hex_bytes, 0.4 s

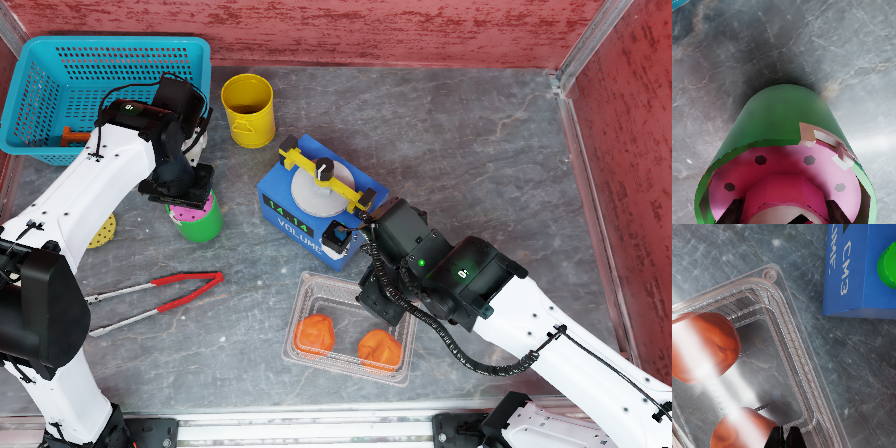R 86 690 197, -31 93 20, 54 0 84, 0. L -205 752 361, 0 100 9, 99 1 -16, 36. Camera 851, 5 92 39, 100 -6 0

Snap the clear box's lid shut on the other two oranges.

800800800800800800FFF8057FD8007D5807AF8A75
